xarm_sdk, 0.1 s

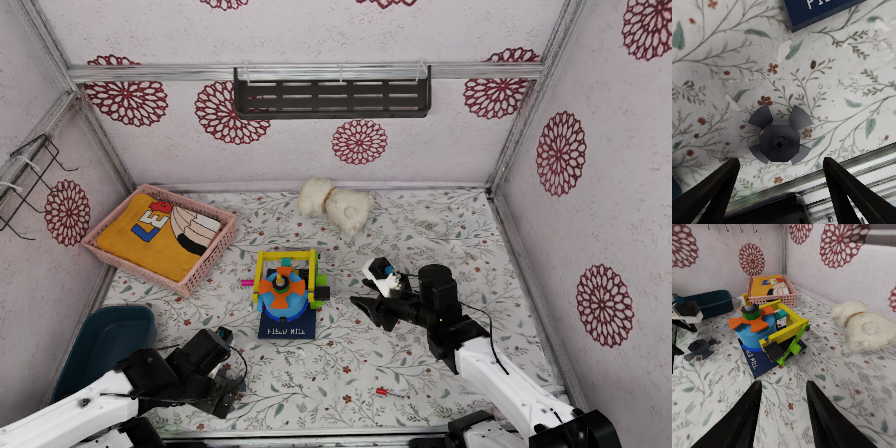R 280 -116 185, 53 76 -37, 82 -57 1, 44. L 129 199 61, 25 -11 -96, -40 -92 0, 87. Camera -136 -55 900, 65 -1 -76, -2 -100 0
right.set_servo_cartesian([280.1, -115.9, 185.1, 178.9, -68.3, 56.4])
right.set_gripper_position(431)
left.set_servo_cartesian([128.7, 199.2, 61.0, -179.9, -15.8, -23.3])
left.set_gripper_position(842)

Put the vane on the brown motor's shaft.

right.set_servo_cartesian([280.3, -116.1, 185.2, 178.8, -68.3, 56.5])
right.set_gripper_position(435)
left.set_servo_cartesian([133.0, 199.7, 46.0, -179.9, -15.6, -23.5])
left.set_gripper_position(850)
